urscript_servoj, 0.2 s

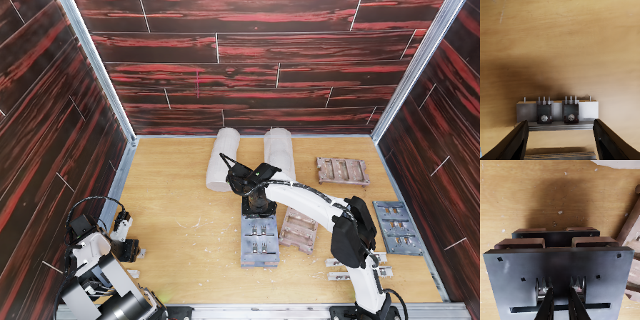R joints 50 120 109 -75 8 50, 286 -1 111, 13 -6 -99, -2 -100 6, 12. L joints 44 74 37 -41 14 46, 192 433 41, 31 -4 -95, -6 -100 3, 61. Camera -111 57 890, 63 0 -78, 0 -100 -1
servoj([0.8757, 2.1013, 1.8966, -1.3171, 0.1331, 0.8763]) # right
rq_move(221) # right
servoj([0.7759, 1.2885, 0.6429, -0.7189, 0.2498, 0.7942]) # left
rq_move(80) # left

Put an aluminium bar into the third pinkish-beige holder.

servoj([0.8719, 2.0920, 1.8856, -1.3074, 0.1320, 0.8751]) # right
rq_move(255) # right
servoj([0.7520, 1.3098, 0.6549, -0.6753, 0.2438, 0.7693]) # left
rq_move(77) # left
